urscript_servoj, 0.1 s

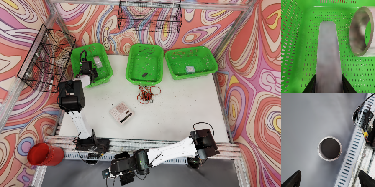R joints 106 101 73 -31 -3 -5, -128 115 118, -19 48 -86, 93 37 0, 90. L joints 8 117 70 1 -11 -11, 509 410 60, 65 29 -70, 42 -91 1, 34. Camera -117 13 963, 46 1 -89, 4 -100 1
servoj([1.8537, 1.7662, 1.2713, -0.5481, -0.0565, -0.0824]) # right
rq_move(2) # right
servoj([0.1318, 2.0365, 1.2257, 0.0224, -0.1937, -0.1956]) # left
rq_move(158) # left

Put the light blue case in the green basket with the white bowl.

servoj([1.8578, 1.7670, 1.2722, -0.5386, -0.0500, -0.0798]) # right
servoj([0.1299, 2.0345, 1.2316, 0.0134, -0.2062, -0.1997]) # left
rq_move(255) # left
